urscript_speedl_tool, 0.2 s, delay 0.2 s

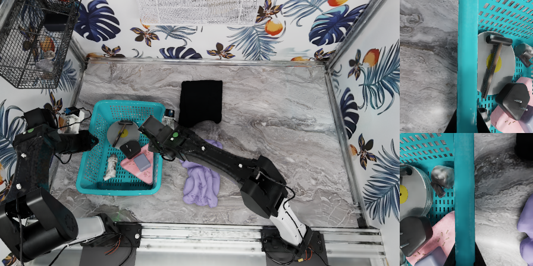R -145 780 312, -33 87 36, 93 36 -2, 13. L -380 758 311, 27 88 40, 95 -31 5, 13. Camera 871, 0 91 41, 100 1 0

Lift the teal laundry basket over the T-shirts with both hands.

speedl(in_tool([-0.011, 0.012, 0.023, 0.00, -0.02, 0.00]), a=5) # right
rq_move(231) # right
speedl(in_tool([-0.008, -0.011, 0.026, -0.02, 0.00, 0.03]), a=5) # left
rq_move(232) # left
